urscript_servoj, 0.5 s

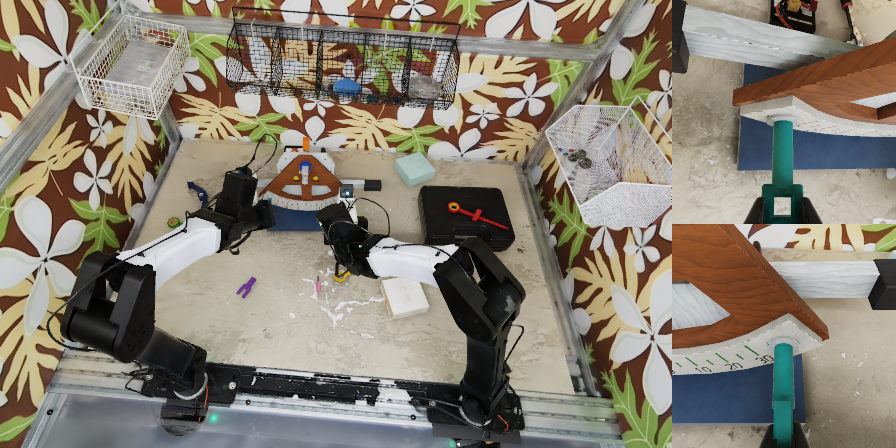R joints 48 110 67 4 36 25, 399 5 105, 85 8 -52, 10 -100 0, 9. L joints -16 83 50 -11 -1 -27, 384 202 120, 68 -17 -71, 8 -95 30, 22. Camera -158 2 876, 57 2 -82, 8 -100 3
servoj([0.8455, 1.9244, 1.1779, 0.0752, 0.6350, 0.4425]) # right
rq_move(231) # right
servoj([-0.2711, 1.4510, 0.8713, -0.1968, -0.0236, -0.4749]) # left
rq_move(197) # left

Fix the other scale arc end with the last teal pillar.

servoj([0.8482, 1.9333, 1.1788, 0.0838, 0.6506, 0.4474]) # right
rq_move(255) # right
servoj([-0.0975, 1.4300, 0.6744, 0.1657, 0.3642, -0.6805]) # left
rq_move(255) # left
